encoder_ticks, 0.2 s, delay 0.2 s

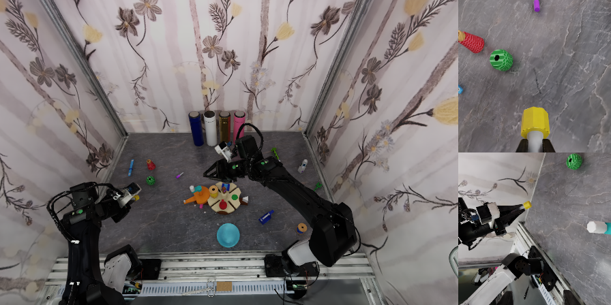R joints 32 83 70 -28 -48 39, 255 5 269, 3 90 -43, 31 -42 -86, 36. L joints 30 46 40 -52 31 71, 217 329 151, 63 -21 -74, -65 -66 -36, 11. Camera -141 -59 877, 64 -1 -77, -2 -100 0
2407,2988,2849,1734,1498,2493,36,2386,2573,2504,1452,2395,2855,11

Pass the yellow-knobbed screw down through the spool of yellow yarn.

2416,3046,2895,1909,1406,2725,36,2314,2561,2503,1612,2541,2657,0
